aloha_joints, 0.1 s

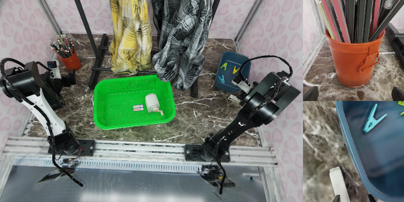R joints -46 102 62 -38 -26 -95, 299 -505 56, 43 17 -89, 74 -63 24, 35. L joints 28 112 22 76 28 6, 389 424 72, 97 0 -23, 0 -100 1, 93. Camera -188 -47 857, 47 0 -88, 4 -100 2
[0.482, 1.951, 0.387, 1.320, 0.480, 0.110, 0.99, -0.806, 1.781, 1.082, -0.657, -0.458, -1.663, 0.37]

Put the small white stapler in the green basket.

[0.482, 1.951, 0.387, 1.320, 0.480, 0.110, 1.00, -0.790, 1.826, 1.043, -0.601, -0.452, -1.628, 0.38]
